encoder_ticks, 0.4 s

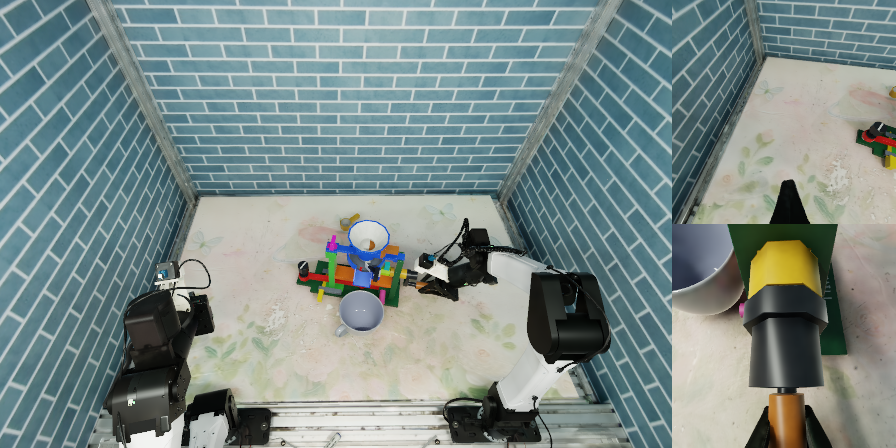R joints 0 101 59 -38 -43 -74, 327 -191 77, 13 69 -72, 98 -20 -1, 22. L joints 11 29 55 -57 -1 -1, 186 343 296, 84 18 -51, 21 -98 0, 0. Camera -126 62 903, 64 -1 -77, -1 -100 1
2045,3196,2716,1621,1558,1201,22,2168,2374,2669,1402,2034,2040,0

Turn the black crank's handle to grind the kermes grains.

2051,3154,2672,1629,1553,1211,20,2168,2374,2669,1402,2034,2040,0
